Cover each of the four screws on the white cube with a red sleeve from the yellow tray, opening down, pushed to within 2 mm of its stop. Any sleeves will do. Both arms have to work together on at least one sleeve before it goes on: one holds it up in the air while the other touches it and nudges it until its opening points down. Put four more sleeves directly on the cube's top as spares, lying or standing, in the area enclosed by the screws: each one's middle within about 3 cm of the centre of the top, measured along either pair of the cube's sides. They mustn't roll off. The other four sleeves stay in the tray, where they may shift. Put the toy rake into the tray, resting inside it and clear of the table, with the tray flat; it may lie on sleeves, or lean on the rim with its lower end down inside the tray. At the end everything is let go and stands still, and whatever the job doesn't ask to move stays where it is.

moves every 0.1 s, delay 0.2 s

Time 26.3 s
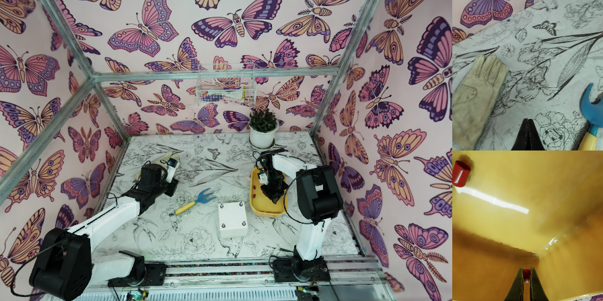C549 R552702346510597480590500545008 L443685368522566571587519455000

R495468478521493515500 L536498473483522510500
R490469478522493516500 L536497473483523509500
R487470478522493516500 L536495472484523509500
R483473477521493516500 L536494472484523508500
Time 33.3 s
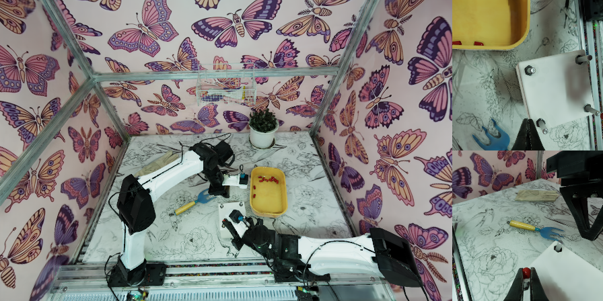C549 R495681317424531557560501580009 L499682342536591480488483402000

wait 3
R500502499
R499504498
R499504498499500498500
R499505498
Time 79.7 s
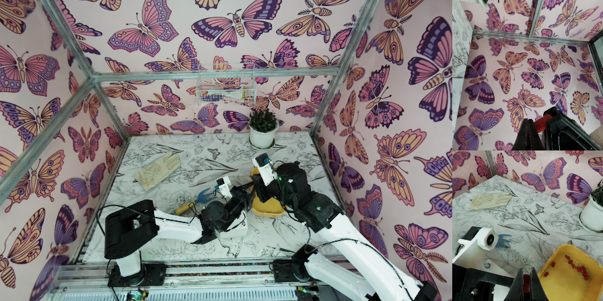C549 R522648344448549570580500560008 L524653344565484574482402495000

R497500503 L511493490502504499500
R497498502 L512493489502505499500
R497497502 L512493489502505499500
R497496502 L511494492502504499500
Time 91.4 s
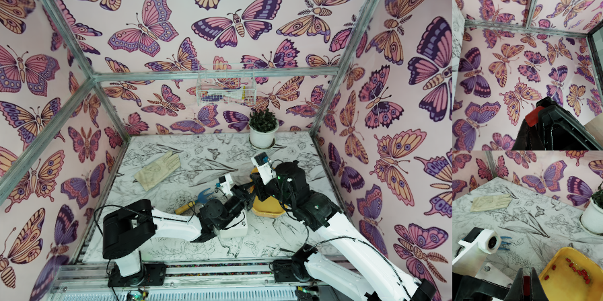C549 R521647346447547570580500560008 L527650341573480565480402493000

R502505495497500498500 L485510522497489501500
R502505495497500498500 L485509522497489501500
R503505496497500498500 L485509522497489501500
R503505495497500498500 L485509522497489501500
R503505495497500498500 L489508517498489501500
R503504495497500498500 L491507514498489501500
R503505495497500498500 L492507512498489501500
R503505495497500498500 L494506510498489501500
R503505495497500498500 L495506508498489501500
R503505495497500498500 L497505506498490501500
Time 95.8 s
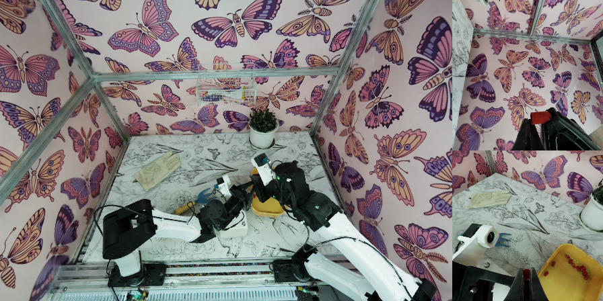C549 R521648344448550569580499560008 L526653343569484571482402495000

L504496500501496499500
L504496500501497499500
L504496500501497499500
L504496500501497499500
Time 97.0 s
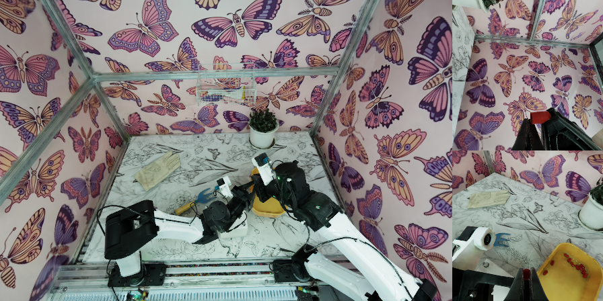C549 R522648345450550570581499559008 L526652343566484574483402494000

L501497498
L501497498
L501498498
L501498498
L501498499
L501498499
L501499499
L502499499
L502500499
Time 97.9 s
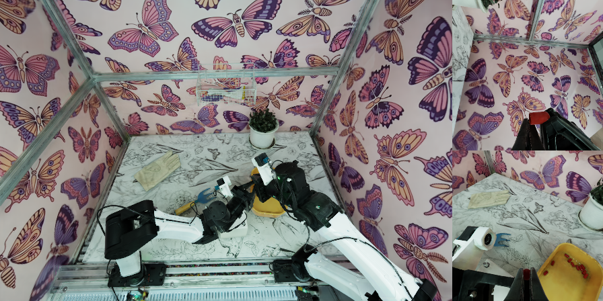C549 R522648345449550570581499559008 L526652343565483574482402494000

L501500499
L501501499
L501502499
L501502499
L501502499
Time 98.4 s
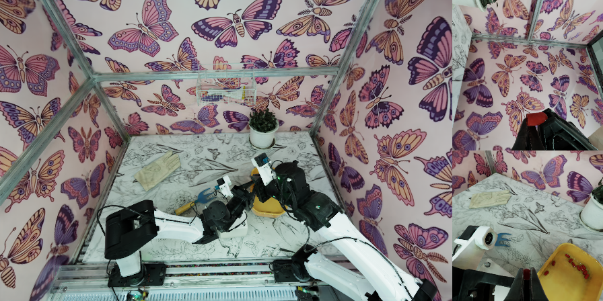C549 R522648344449550569580500560008 L526651343566483574481402494000

L503500494
L505498488
L503498481500500501500
L500498477501499502500
L490502470502500504500
R500498502 L478505467503500505500
R500498502 L466512469500500507500
R500497502 L462515472498500508500
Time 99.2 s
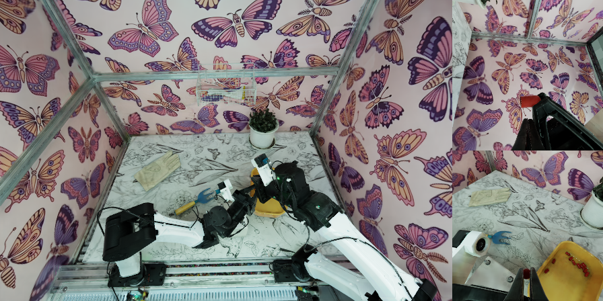C549 R522649344449552569580500560008 L525652336566483573483402493000

R500496502 L466516477497500508500
R490505498503498502500 L467522479495501510500
R480514494503496503500 L467530480494501512500
R471523490503494503500 L464537479492502514500
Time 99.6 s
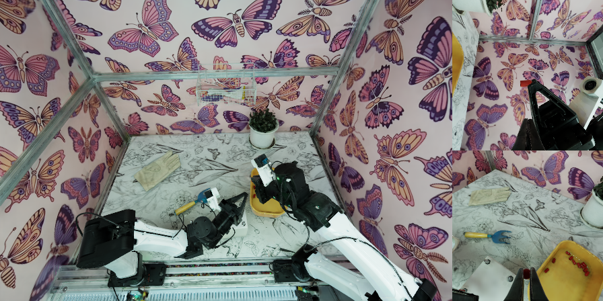C549 R521650344449552568580500560008 L514653330566486574486401494000

R480512495504497503500 L475531483493502512500
R481508497505498505500 L475532483492502512500
R478508498505498506500 L473536483492501513500
R472516493505496505500 L465543480491501515500
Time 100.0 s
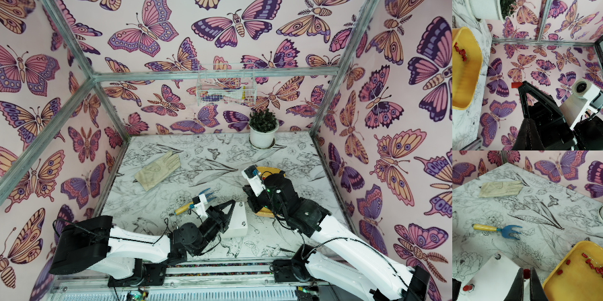C549 R514659340443552564575500566008 L504657326567494574493400499000

R480510497504498504500 L473536484492501513500
R480509499504499505500 L473536485492500513500
R481509500505499506500 L472538485492500514500
R478513496504498505500 L469542483492500515500
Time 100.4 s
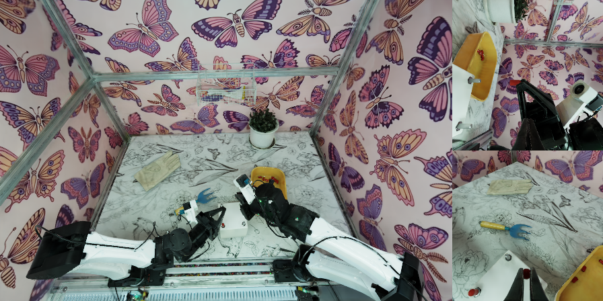C549 R507666337439550561571500571008 L496662321567503574499400506000

R482512497504498505500 L471539486493500514500
R485506500504499505500 L476536489494500513500
R488502501504500506500 L481535491495500513500
R489501501503500505500 L484532492496500512500
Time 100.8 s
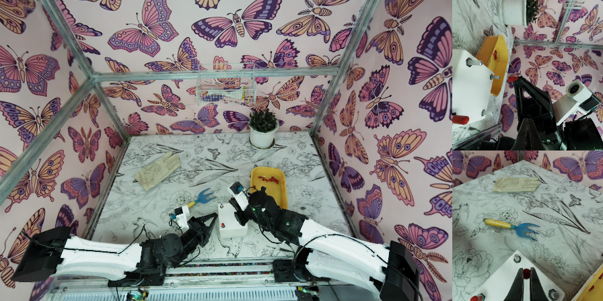C549 R501674334435549559567500574008 L489667318567511573504401511000

R491501500503500504500 L486529492497500511500
R493501501502500503500 L487527493497500510500
R494502501502500503500 L488524494497500509500
R495501501502501503500 L489523495498500508500
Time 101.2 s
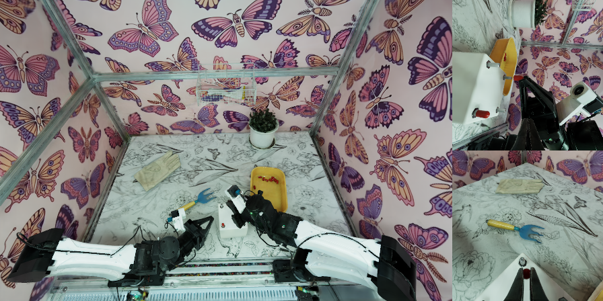C549 R499676333433546558566500575008 L486670316567516573509401514000

R496502500 L491521495498500508500
R496502499 L492520495499500507500
R498500501 L493518495499500507500
R498499502 L493517496499500506500
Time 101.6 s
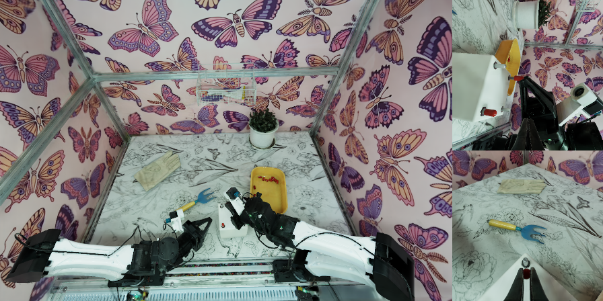C549 R497678333432545558565500576008 L485672316566519573510402516000

R499497502 L494517496499500506500
R499497502 L495514497500500505500
R500498502 L497509498500500503500
R500498502 L498504499
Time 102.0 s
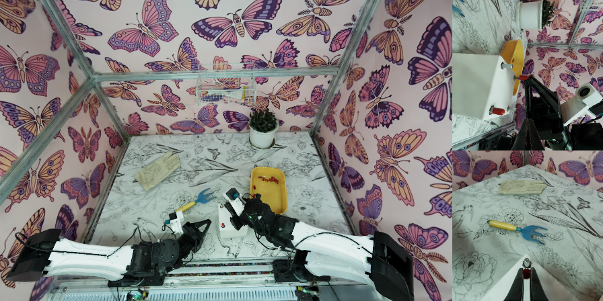C549 R497678333432544559566500575008 L483675315565521573514402516000

hold
hold
hold
hold
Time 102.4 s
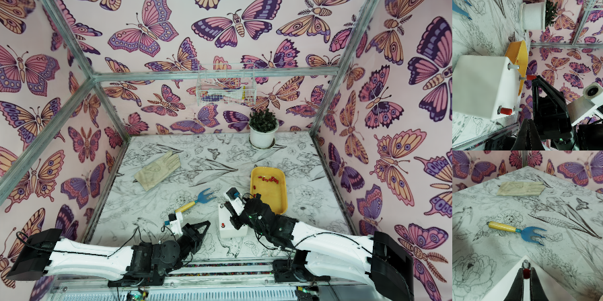C549 R497678333433544560566500575008 L483676315565522573516403516000

hold
R495497503
R491493507
R489493508
R488488509
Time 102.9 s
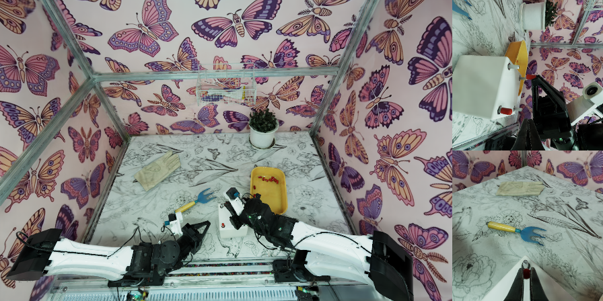C549 R497680333434545559567500575008 L483676315565522573516403516000

R489487509502499503500
R492489507502499503500
R493490505502499503500
R494488504502499503500
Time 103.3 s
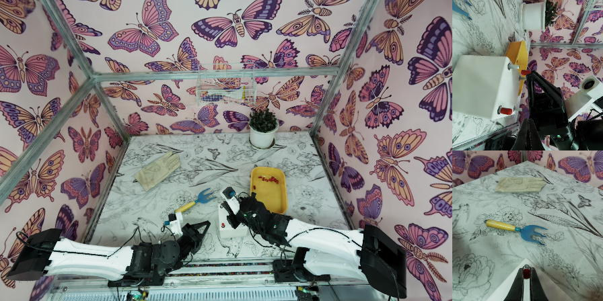C549 R495681335434547559567500575008 L483676315565522573516403516000

R495489504502499503500
R495490503502499502500
R495490503
R496490503
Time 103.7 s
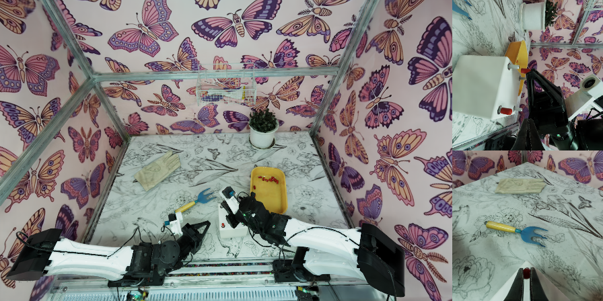C549 R494680335434545559567500575008 L483676315565522573516403516000

R497490503
R496490502
R497492502
R499496501
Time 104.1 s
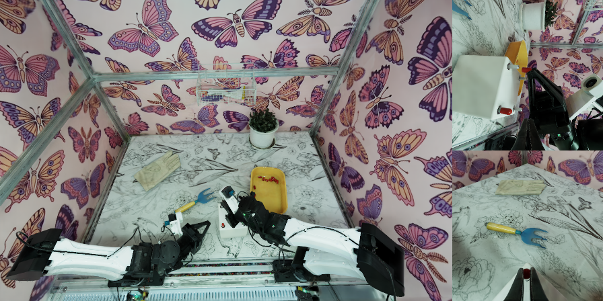C549 R493679335433544560567500575008 L483676315565522573515403516000

hold
hold
hold
R501503500
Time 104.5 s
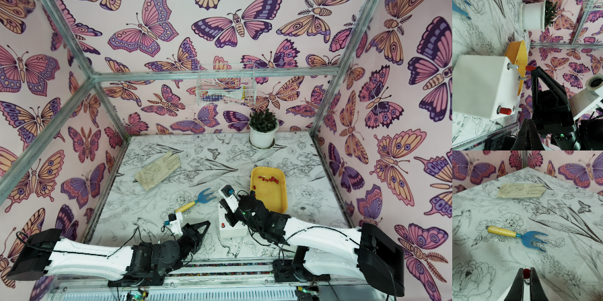C549 R493678336433544560566500575008 L483676315565522573515402516000

R501505501499500499500
R501507501
R500508501498500498500
R500507500
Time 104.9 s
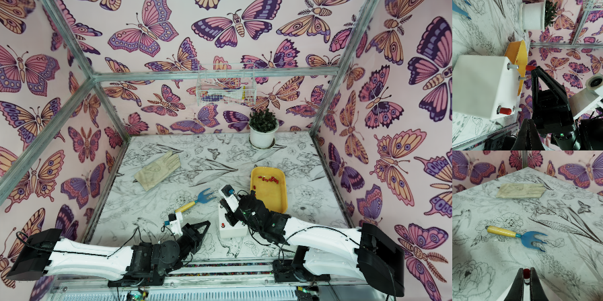C549 R493678336433544560566500575008 L483676315565522573515402516000

R500505499
R501503499
R501503500
R501503500
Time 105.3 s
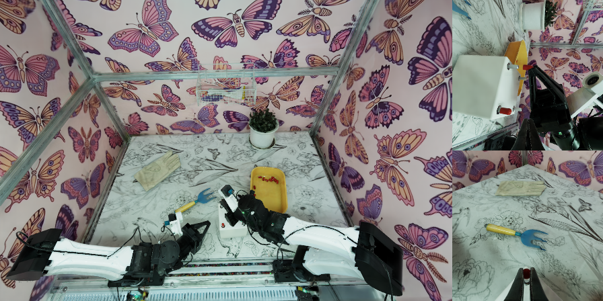C549 R493679336433545559566500575008 L483676315565522573515402516000

R501503500
R500503499
R500502499
R501502499
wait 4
R499501499
R499501498
R499501498
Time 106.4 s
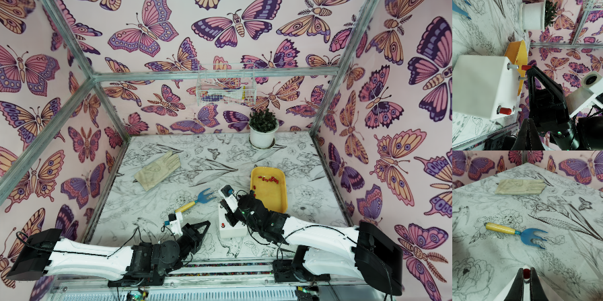C549 R493680336433546559566500575008 L483676315565522573515402516000

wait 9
R500500501
R500499501
R499499500
R499498500
R499498501
R499498501
R499498501
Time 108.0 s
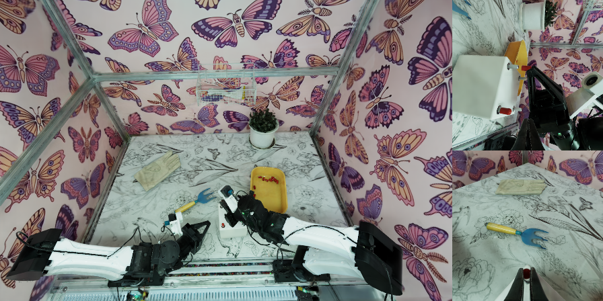C549 R493680336433546559566500575008 L483676315565522573515402516000

R500498501
R500498501
R499498501
R499498501
R499498501
R500498501
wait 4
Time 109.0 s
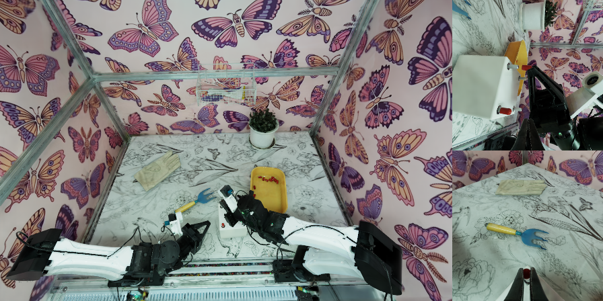C549 R493679336434546559566500575008 L483676315565522573515402516000

R501500501
R501500502
hold
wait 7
R500503500
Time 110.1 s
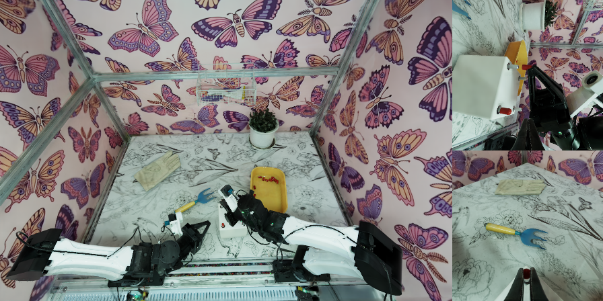C549 R493679336434546559567500575008 L483676315565522573515402516000

R500506500499500499500
R500508500499500498500
R500509500
R500507500499500498500
R500507500
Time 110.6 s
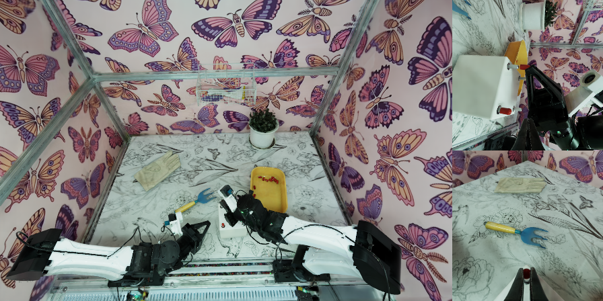C549 R493681336434548558566500575008 L483676315565522573515402516000

R500505500
R500503500
hold
hold
